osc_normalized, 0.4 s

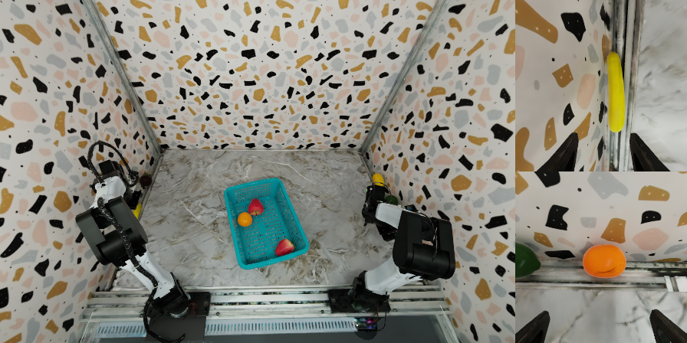R 249 -509 67, 2 -78 -63, -100 -2 0, 94. L 340 564 104, 21 34 -92, -1 -94 -35, 49. Camera -125 59 857, 64 -3 -76, -2 -100 2

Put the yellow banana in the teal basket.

[0.002, -0.001, -0.001, 0.001, 0.003, -0.005, -1.00, 0.000, 0.000, 0.000, 0.000, 0.000, 0.000, -0.02]
